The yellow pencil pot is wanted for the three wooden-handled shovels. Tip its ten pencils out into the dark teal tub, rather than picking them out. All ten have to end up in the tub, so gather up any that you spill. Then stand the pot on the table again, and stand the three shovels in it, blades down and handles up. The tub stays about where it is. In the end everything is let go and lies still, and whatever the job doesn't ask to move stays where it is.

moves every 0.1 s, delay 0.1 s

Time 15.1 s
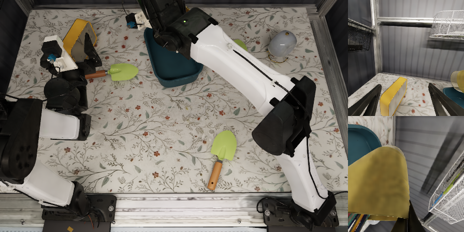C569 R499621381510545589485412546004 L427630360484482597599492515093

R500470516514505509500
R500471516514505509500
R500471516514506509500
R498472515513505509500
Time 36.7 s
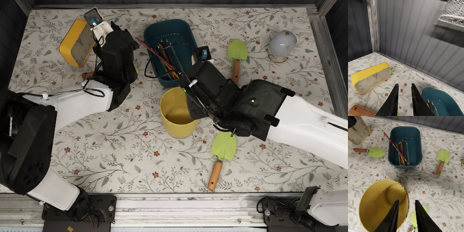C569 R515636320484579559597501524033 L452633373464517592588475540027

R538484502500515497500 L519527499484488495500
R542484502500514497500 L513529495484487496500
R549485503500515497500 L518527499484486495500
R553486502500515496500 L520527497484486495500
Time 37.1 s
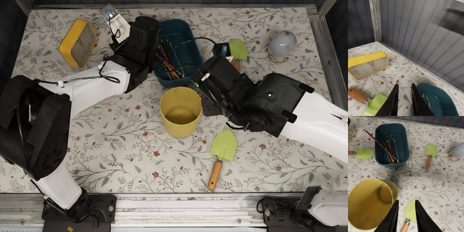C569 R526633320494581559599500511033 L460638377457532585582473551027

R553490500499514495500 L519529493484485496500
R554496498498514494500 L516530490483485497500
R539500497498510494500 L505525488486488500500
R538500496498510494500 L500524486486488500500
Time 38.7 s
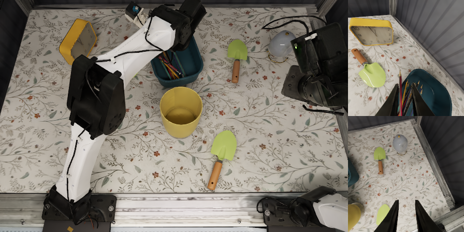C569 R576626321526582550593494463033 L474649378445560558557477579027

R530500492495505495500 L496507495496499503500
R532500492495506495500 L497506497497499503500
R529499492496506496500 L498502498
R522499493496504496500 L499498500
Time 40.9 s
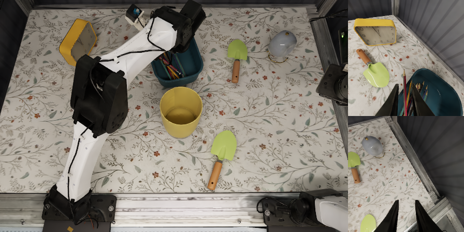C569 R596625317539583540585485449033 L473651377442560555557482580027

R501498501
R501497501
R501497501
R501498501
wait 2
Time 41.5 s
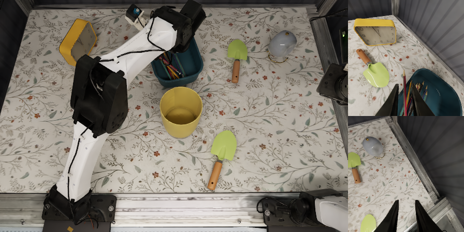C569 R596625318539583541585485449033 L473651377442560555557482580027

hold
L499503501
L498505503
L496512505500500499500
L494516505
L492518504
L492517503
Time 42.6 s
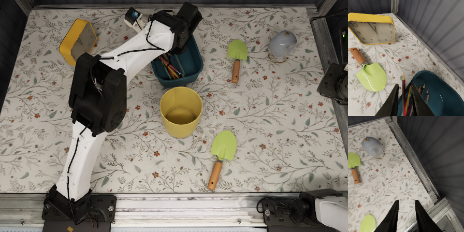C569 R596625318539583541585485449033 L472655379442560556556480580027

L494516501
L494516501497501500500
L494516500497501500500
L495515499497501501500
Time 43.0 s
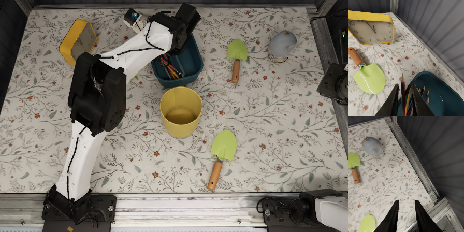C569 R596625318539583541585485449033 L471657380442559556557479580027

L497510499497501500500
L498508499
L497508498497501500500
L497508498497501500500
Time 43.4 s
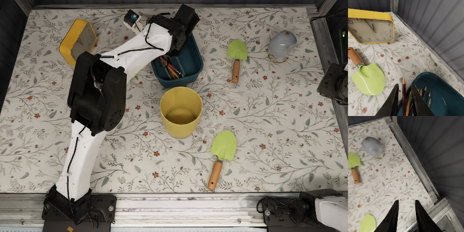C569 R596625318539583541585485449033 L471658380442559556557479580027

L497507498497500500500
L499504499
L500502499
hold
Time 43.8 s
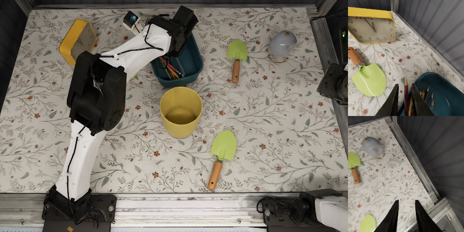C569 R596625318539583541585485449033 L470660380442560555557481580027

hold
hold
hold
L501500500500500500495
L501500501500500500495
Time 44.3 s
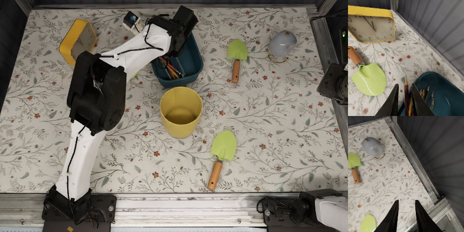C569 R596625318539583541585485449033 L470660380443561555557481580026

L500500501500500500492
L500501500500500500492
L500502500500500500492
L500503500500500500493
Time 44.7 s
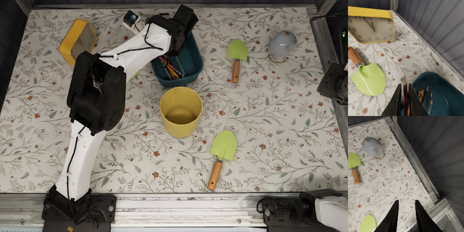C569 R596625318539582541585485449033 L470659380443561555557481580015

L500502500500500500494
L500503499500500500495
L500503499500500500495
L499503499499500501495
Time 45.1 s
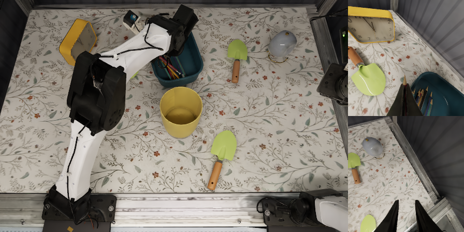C569 R596625318539582541585485449033 L470659380443561555557480580006

L499503499499500501495
L499502499499500501495
L499502499499500501506
L502498501500503502500
L505493504501505503500
L511491511501512505500
L517489517501519505500
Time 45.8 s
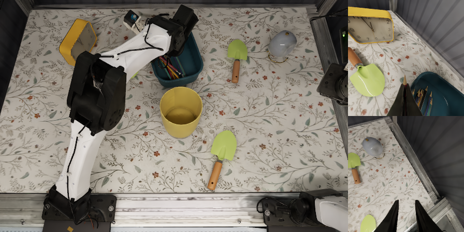C569 R596625318539582541585485449033 L471660381444560557559481578006

L521489519500523505500
L526487520499526504500
L530487517498528504500
L534488514498529503500
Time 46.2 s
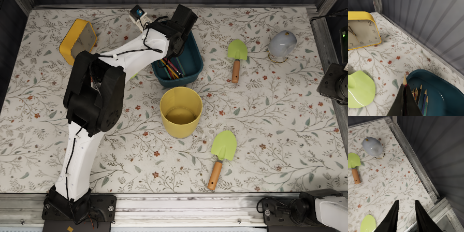C569 R596625318539582541585485449033 L475660387452557566572483567006

L536490511496530502500
L538491509495530501500
L539494509493529499500
L538496509492528497500
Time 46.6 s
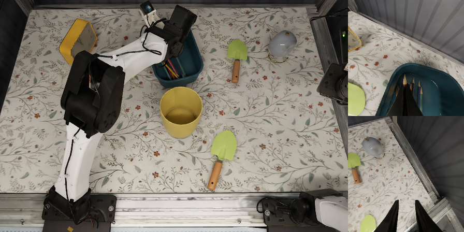C569 R596625318539582541585485449033 L482663390467561572587489549006

L533500511489522496500
L528503513487517495500
L520506510489512496500
L508513504487508497500
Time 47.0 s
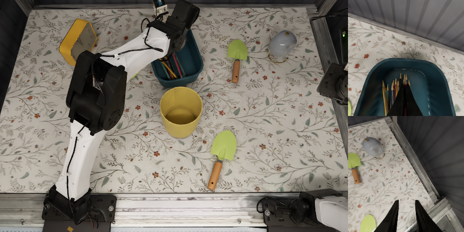C569 R596625318539582541585485449033 L491664393484570570594490531006

L502514500488505498500
L503509503490503497500
L503505503492502497500
L503502503493502497500
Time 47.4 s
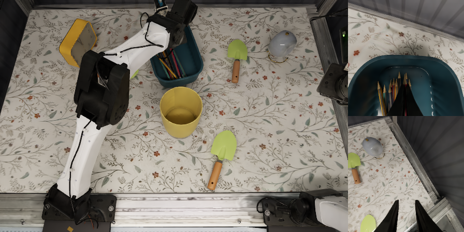C569 R596625318539582541585485449033 L491670393487578561595493529006

L503499502496501497500
L502500502496501497500
L503501503496501496500
L503500505496500496500
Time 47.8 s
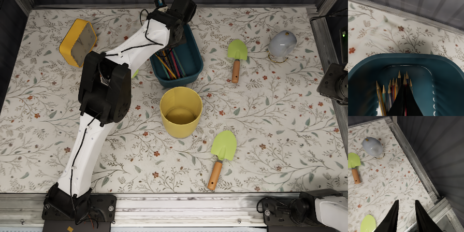C569 R596625318539582541585485449033 L491672393489582555596494528006

L503498504498500497500
L502496503
L502494502
L504493504501500497500
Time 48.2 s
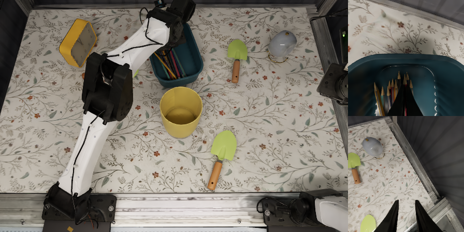C569 R596625318539582541585485449033 L491674393489585552596495529006

L504492505502500497500
L503493505502500497500
L502496503
L501497503
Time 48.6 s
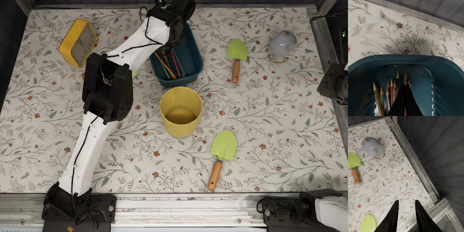C569 R596625318539582541585485449033 L492673393491585552596493528006

L501496503
L501496503
L501496502
L501497502
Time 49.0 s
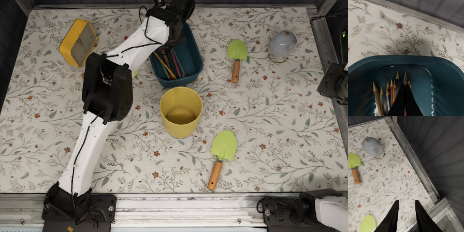C569 R596625318539582541585485449033 L492673394491585552596492528006

L500498501
L500498500
hold
hold
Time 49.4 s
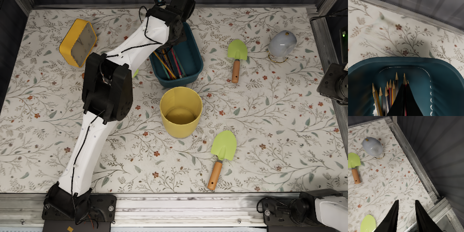C569 R596625318539582541585485449033 L492673394492584553596492528006

hold
L499499499500500500540
L499499499500500500540
L499499499500500500527
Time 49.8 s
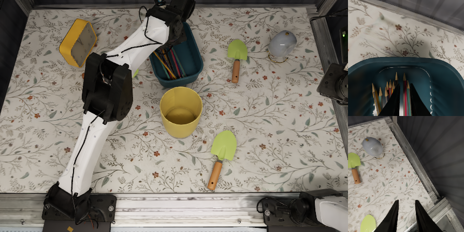C569 R596625318539582541585485449033 L492673394492584553596491528033

L499498499
L500497500
L500496500
L500495501
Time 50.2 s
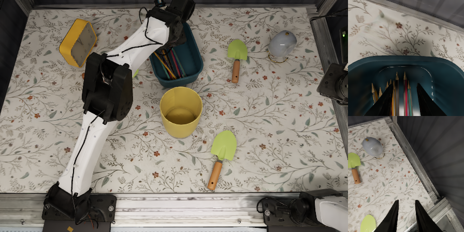C569 R596625318539583541585485449033 L492674394491585553596492529048

L500495501
L501488499
L501482497
L502469493
L502457491
L504449489
L505446488501501500500
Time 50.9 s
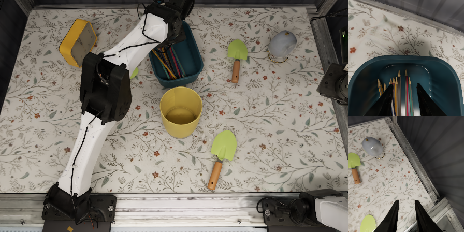C569 R596625318539583541585485449033 L491667393491585553595492529048

L515459481501505502500
L528474474501508504500
L530489473500509506500
L536498473500509506500
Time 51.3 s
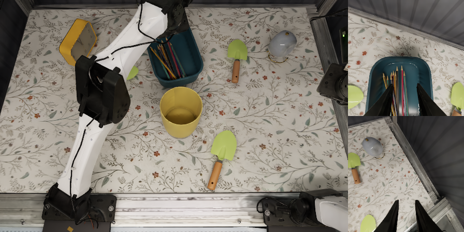C569 R596625318539583541585485449033 L495654390495583556596489526048

L535503475500509506500
L534504475501508506500
L535504474502508506500
L538503474503508505500
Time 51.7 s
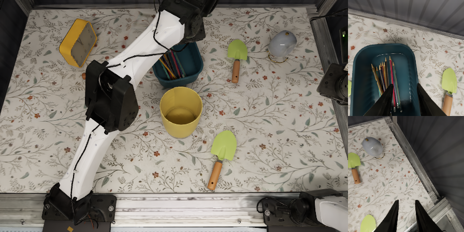C569 R596625318539583541585485449033 L507654382497583556598492517048

L540499475504508504500
L539497477505507503500
L538500477506507503500
L538502478506507503500
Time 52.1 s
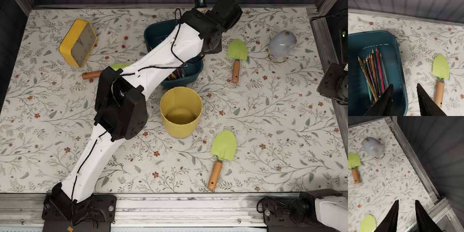C569 R596625318539583541585485449033 L520655374501582557600494507048

L538506477506507503500
L538508476505507503500
L538512476505507503500
L535517477504507504500
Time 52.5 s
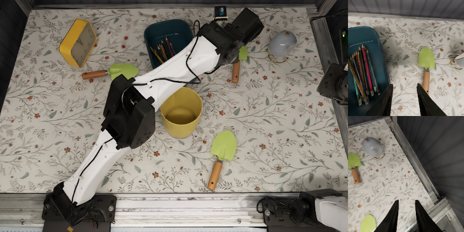C569 R596625318539583541585485449033 L532654366506579561600494498048

L532521480504506504500
L527525484503505505500
L522528487503504505500
L518528490502504505500
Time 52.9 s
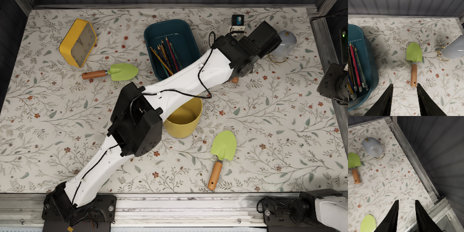C569 R596625318539583541585485449033 L542654359511577563599493491048

L513523493502503505500
L511525495502503506500
L509528495501503507500
L510530495501504507500
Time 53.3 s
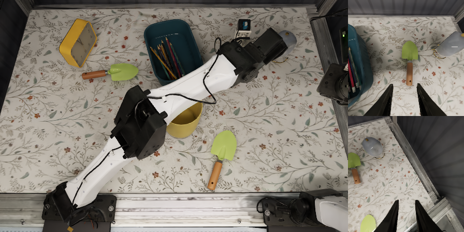C569 R596625318539583541585485449033 L545655357512575565599493489048

L511529494501504507500
L511527494502504506500
L511527494502504506500
L509526495502504506500
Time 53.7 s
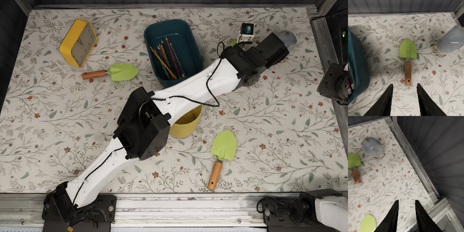C569 R596625318539583541585485449033 L548658357513575565599495486048

L506526496501503506500
L503526497500502506500
L502524497500501506500
L502524497500501506500
